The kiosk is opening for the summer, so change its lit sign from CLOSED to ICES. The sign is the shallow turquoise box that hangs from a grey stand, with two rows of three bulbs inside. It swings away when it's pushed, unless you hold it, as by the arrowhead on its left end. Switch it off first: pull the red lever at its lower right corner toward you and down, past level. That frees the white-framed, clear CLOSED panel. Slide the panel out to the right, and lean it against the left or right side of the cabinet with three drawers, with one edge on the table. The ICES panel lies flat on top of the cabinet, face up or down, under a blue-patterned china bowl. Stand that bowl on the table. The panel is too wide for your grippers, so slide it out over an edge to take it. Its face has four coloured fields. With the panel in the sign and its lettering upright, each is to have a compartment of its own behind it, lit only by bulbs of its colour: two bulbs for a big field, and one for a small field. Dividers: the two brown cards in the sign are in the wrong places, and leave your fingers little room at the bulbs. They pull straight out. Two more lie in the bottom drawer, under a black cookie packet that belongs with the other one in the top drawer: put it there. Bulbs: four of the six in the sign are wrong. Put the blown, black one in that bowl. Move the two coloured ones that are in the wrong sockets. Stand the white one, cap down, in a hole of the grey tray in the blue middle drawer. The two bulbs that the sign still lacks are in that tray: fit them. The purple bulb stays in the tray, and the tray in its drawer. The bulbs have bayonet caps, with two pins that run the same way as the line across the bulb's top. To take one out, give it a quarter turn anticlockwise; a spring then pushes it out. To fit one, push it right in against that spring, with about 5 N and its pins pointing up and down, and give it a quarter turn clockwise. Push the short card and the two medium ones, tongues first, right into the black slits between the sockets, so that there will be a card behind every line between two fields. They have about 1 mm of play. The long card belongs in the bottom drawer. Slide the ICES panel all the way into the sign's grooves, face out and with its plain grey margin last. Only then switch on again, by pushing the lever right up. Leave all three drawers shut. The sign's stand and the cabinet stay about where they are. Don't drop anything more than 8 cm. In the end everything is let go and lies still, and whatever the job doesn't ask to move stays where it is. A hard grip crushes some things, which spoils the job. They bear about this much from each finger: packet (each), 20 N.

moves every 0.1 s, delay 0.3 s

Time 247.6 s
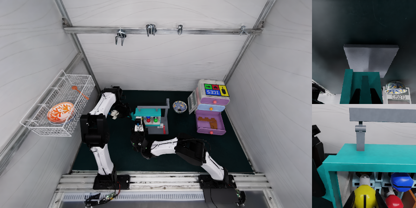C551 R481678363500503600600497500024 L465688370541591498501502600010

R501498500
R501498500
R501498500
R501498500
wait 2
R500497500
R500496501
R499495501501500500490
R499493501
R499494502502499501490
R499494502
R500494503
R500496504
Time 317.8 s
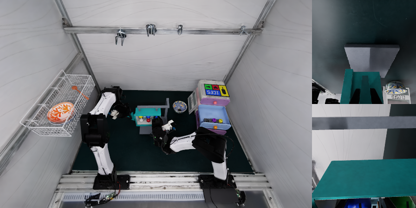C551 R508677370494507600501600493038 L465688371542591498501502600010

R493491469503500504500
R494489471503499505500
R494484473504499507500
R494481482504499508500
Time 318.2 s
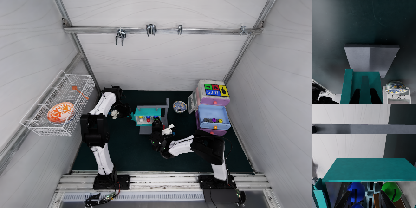C551 R509678363501505600503600495038 L465688371542591498501502600010

R494478489504498510500
R485480494504498510500
R477484496504498510500
R465488496504497510500
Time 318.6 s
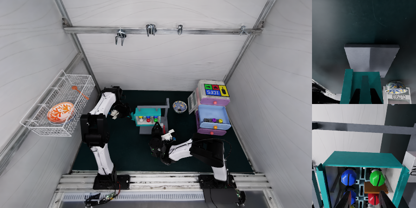C551 R510681357503506600507600494038 L465688371542591498501502600010

R455496497504497509500
R452503496503496507500
R452504497503497506500
R454502496503497506500
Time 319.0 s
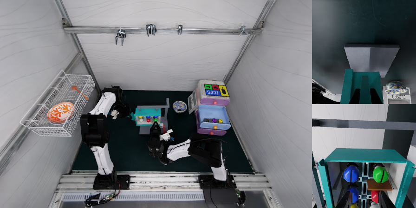C551 R506681357504505600504600495038 L465688371542591498501502600010

R457500496502497505500
R465499495502497505500
R469498496502497504500
R472498497502497505500
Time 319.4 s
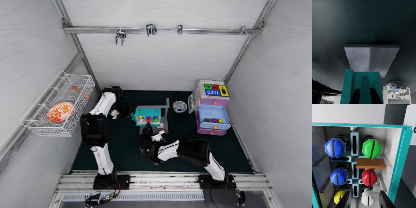C551 R494686358503504600504600496038 L465688371542591498501502600010

R473498497502497505500
R476497496502496504500
R480494498502496505500
R483493500502496505500
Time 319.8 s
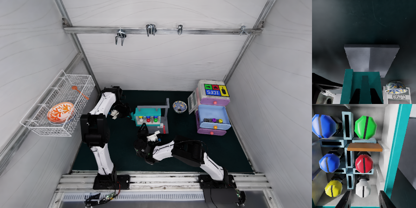C551 R488688359504504600504600496038 L465688371542591498501502600010

R484492502502496505500
R485492505502496505500
R485493505502496505500
R486492504502496505500
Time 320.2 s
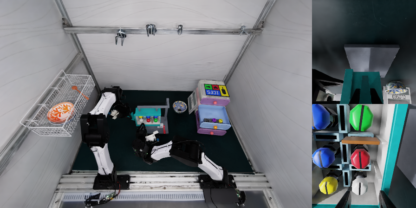C551 R486689360504504600504600496038 L465688371542591498501502600010

R486492503502496505500
R486492500502495505500
R485492499502495505500
R486492499502495505500
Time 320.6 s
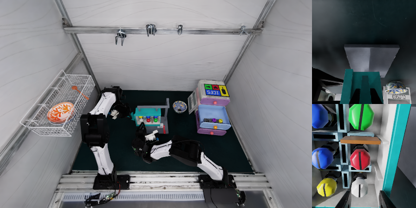C551 R485689361505504600505600496038 L465688371542591498501502600010

R486492499502495505500
R488492498502496505500
R491493498501497505500
R495495499501499504500
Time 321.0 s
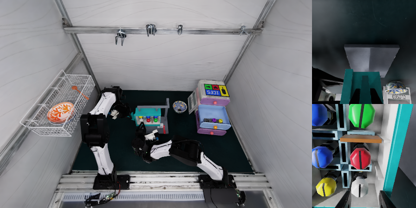C551 R484689362503504600505600496038 L465688371542591498501502600010

R498498499
hold
hold
hold
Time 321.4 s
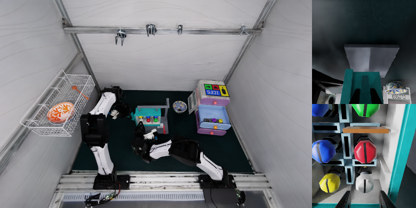C551 R482687362501502600501600498038 L465688371542591498501502600010

hold
R500500505500499500500
R499500509500498499500
R499500512499497499500
R499500512
R501500514
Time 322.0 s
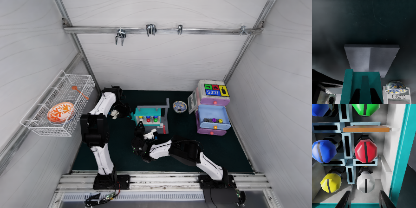C551 R482687362500502600500600498038 L465688371542591498501502600010

R501499513
R500499510
R500500510
R500502510
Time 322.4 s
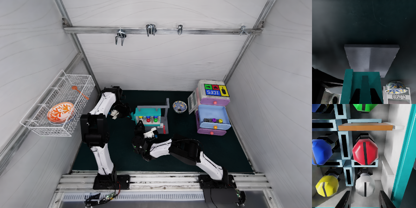C551 R481687365498502600500600498038 L465688371542591498501502600010

R501503509
R502503508
R502503506
R501502504
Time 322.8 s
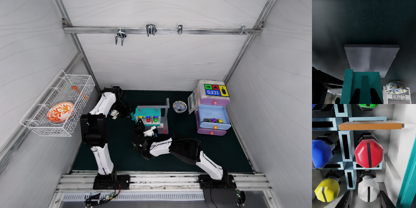C551 R481686366497502600499600498038 L465688371542591498501502600010

R501502504
R502502504
R502502504
R502501503
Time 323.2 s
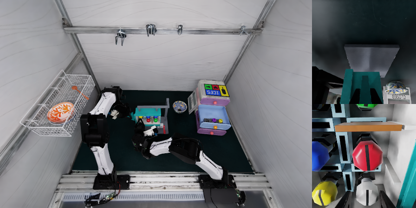C551 R481687367497502600500600498038 L465688371542591498501502600010

hold
hold
hold
hold
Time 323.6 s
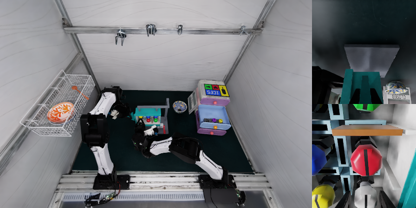C551 R481687368498503600501600497038 L465688371542591498501502600010

R499499499500500501491
R499499499500500501491
R499499499500500500482
R500499500501500500482
R500499500501500500484
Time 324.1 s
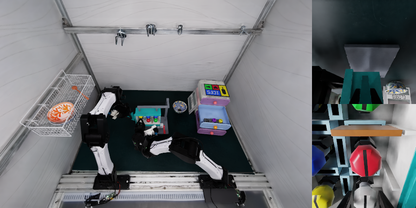C551 R481687368498503600501600497032 L465688371542591498501502600010

R500499500501500500484
R500499499500500500491
R500499500500500500491
R500499500501500477491
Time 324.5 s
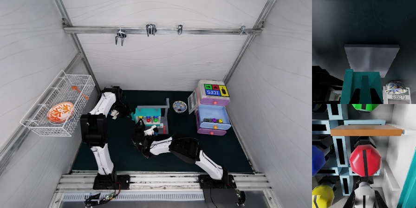C551 R481687368498503600501600497024 L465688371542591498501502600010

R500499500502499453490
R500499500503499434490
R500499500503499424490
R500499500503499419490
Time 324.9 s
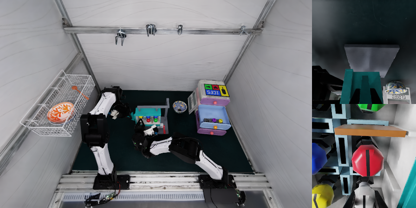C551 R481687368498503600510599497024 L465688371542591498501502600010

R500498500503499417490
R500498500503498415490
R500498500503498415490
R500497500503499438490
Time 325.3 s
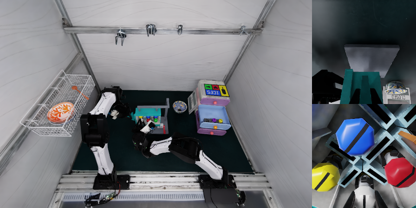C551 R481688368498503600579562500024 L465688370542591498501502600010

R499497500502499461490
R499497500501499481490
R498497500501499492490
R498497500
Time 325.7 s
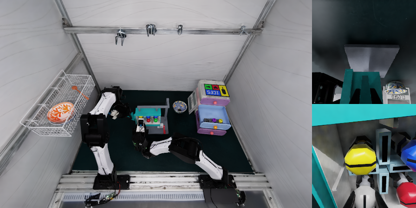C551 R481688368499503600600499501024 L465688371542591498501502600010

R498497500
R498497500
R498497500
R498497500500499503490
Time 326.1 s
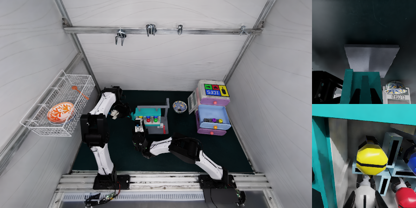C551 R481688368499503600600490501024 L465688371542591498501502600010

R499497500500499503490
R499497500
R499497500
R498497500
R499497500
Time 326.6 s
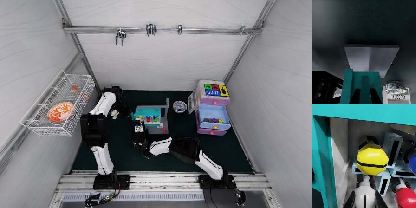C551 R481688368499502600599490501024 L465688371542591498501502600010

R499497500
R499498496
R499498491500499502490
R500498487500499503490
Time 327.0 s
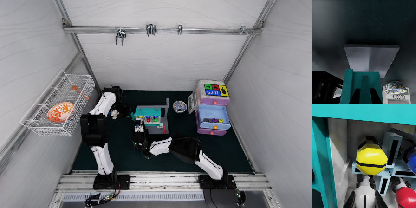C551 R481688368499502600600491501024 L465688371542591498501502600010

R501498484500500504490
R502498474
R502497465
R503497458
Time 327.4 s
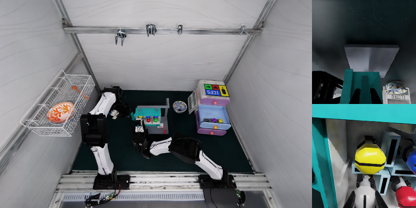C551 R481688368499502600600494501024 L465688371542591498501502600010

R503497455
R509494470500503499490
R514489487500506500490
R524481497498505497490
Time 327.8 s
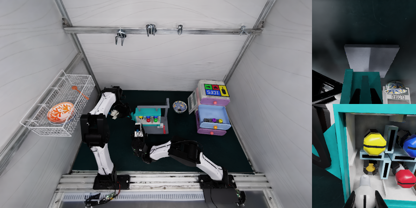C551 R478690358494502600600496506024 L465688371542591498501502600010

R532476500494503492490
R541469499490499486490
R543466500487496483490
R546471499485494479490
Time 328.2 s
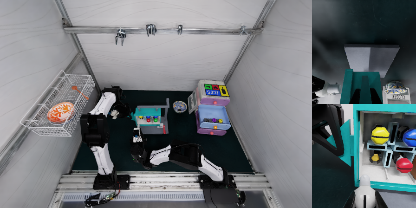C551 R478689352491504600599494509024 L465688371542591498501502600010

R547481498484493475490
R549490496483491472490
R550494494482491470490
R551493493482490469490
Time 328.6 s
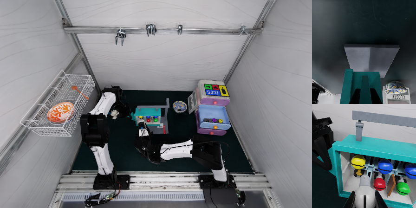C551 R488674352485515598598488517024 L465688371542591498501502600010

R552491493482490469490
R551486493483490470490
R550481493484489471490
R551479492484488471490
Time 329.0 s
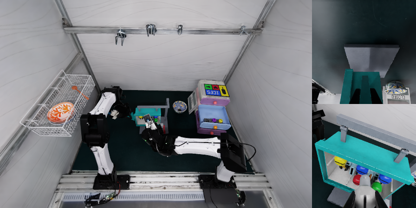C551 R499667352479535591591474531024 L465688371542591498501502600010

R552480491484488471490
R553482491484488471490
R554485490484487471490
R556491490484487472490
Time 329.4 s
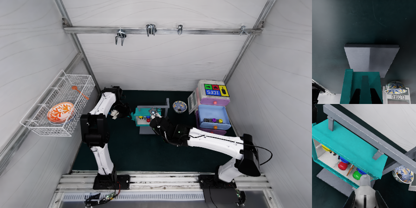C551 R510658351477553582581464546024 L465688371542591498501502600010

R557494491484487473490
R559499493484487475490
R560502495484486477490
R548504493488488481490
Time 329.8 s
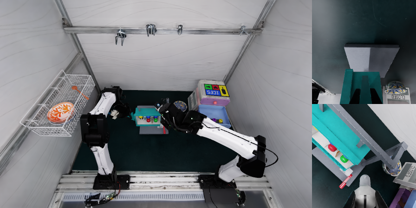C551 R521651352480569570568458560024 L465688371542591498501502600010

R546509494488488484490
R545511496489488486490
R549512500489488487490
R552514502489488488490
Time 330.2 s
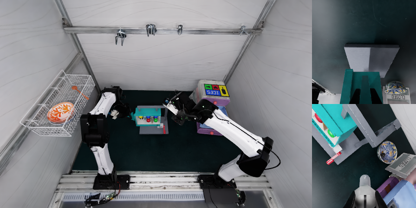C551 R536651354486581557556458572024 L465688371542591498501502600010

R549518500488487488490
R548522499487486489490
R535520494490488490490
R534522494489488490490
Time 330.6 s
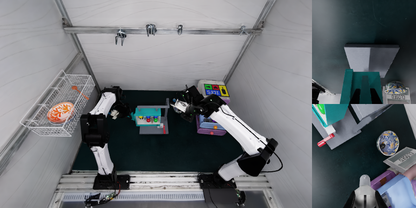C551 R549654358488587548548463580024 L465688371542591498501502600010

R535524496487488489490
R543527499485488489490
R536525498487491490490
R533524497487489490490
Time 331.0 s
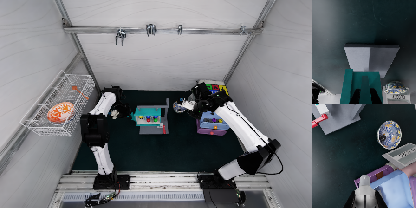C551 R559657361487590541540467586024 L465688371542591498501502600010

R533521497487488491490
R539524500485487491490
R534520498487490491490
R532520496487489492490
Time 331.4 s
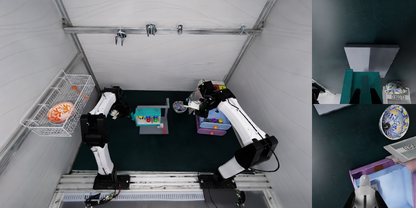C551 R570663364490594532533473590024 L465688371542591498501502600010

R534519495486488492490
R539521498484488492490
R544524498483489491490
R539523494483488491490
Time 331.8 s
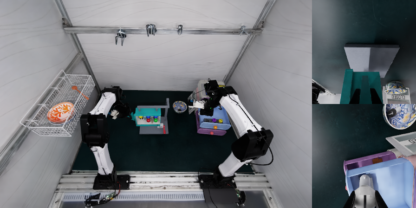C551 R580668368493597524526479594024 L465688371542591498501502600010

R532519491484489492490
R525518488486490493490
R520518486488492494490
R516519484488493494490
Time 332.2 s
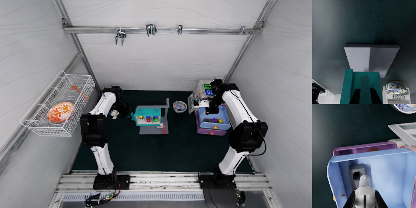C551 R592674372496599515519486597024 L465688371542591498501502600010

R513516483489495494490
R510519483489496494490
R509520482490497495490
R509522482490498495490
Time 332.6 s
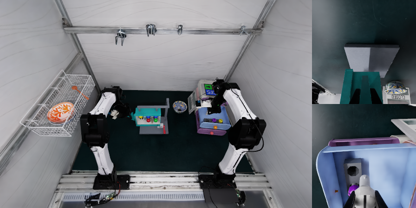C551 R596676374497599512513489599024 L465688371542591498501502600010

R508521483490498495490
R508518484491498495490
R509517484492498495490
R508516483491498495490
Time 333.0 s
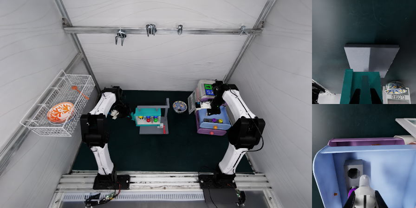C551 R596679373497599510512491599024 L465688371542591498501502600010

R508512482491498495490
R508509483492498495490
R508509482491499495490
R508509482491499495490
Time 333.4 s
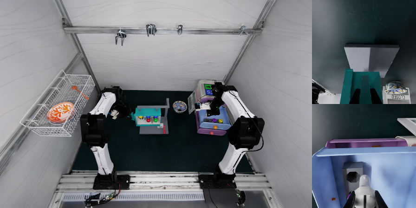C551 R596682374497599510512491599024 L465688371542591498501502600010

R508509481491499495490
R507508483492498496490
R505505486494499497490
R503502491496499499490
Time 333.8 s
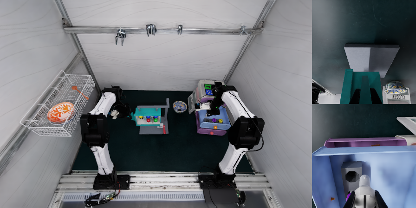C551 R597682374498600510511491599024 L465688371542591498501502600010

R502500495
R501500498
hold
hold
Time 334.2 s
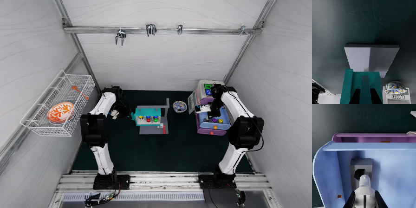C551 R598684370501600504510496599024 L465688371542591498501502600010

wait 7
R499501500
R499503499
R499504499
R500503499
R500500501
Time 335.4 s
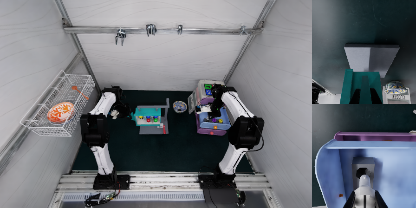C551 R599684369501600503510497599024 L465688371542591498501502600010

R499498502
R499496503
R499495503
R499495502
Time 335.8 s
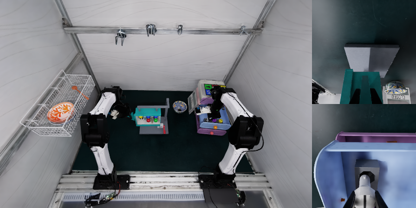C551 R599687368501600501510499600024 L465688371542591498501502600010

R499495502
R499495501
R499495501
R499495501
R500496500
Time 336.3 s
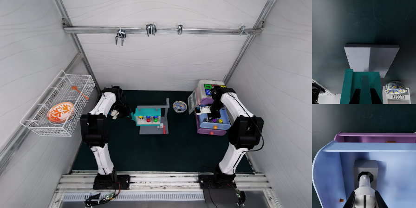C551 R599687369501600502510498599024 L465688371542591498501502600010

R500498500
hold
hold
hold
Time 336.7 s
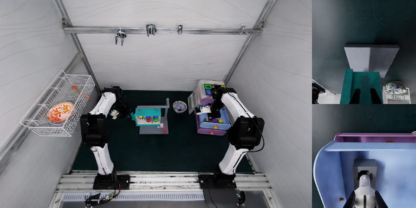C551 R599686369501600503510497599024 L465688371542591498501502600010

hold
R501502500
R502504500
R502506499
R502508499
R501508500
R501508501
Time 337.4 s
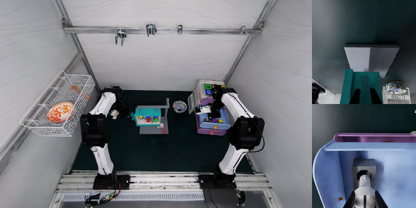C551 R599686369501600503510497599024 L465688371542591498501502600010

R501508501
R501509500
R501509500
R501509501
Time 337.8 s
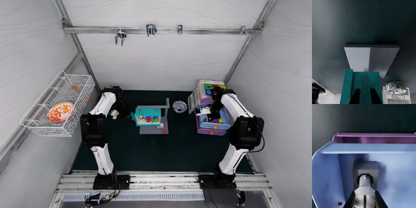C551 R599689369501600503510497599024 L465688371542591498501502600010

R501505501
R501502501
R501501501
hold
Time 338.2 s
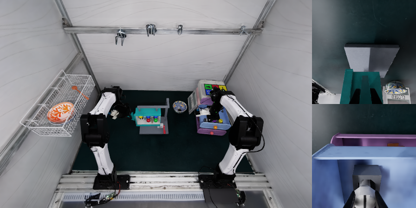C551 R599691368501600503510497599024 L465688371542591498501502600010

hold
hold
R500501499500500500514
R500501499500500500513
R500501499500500500510
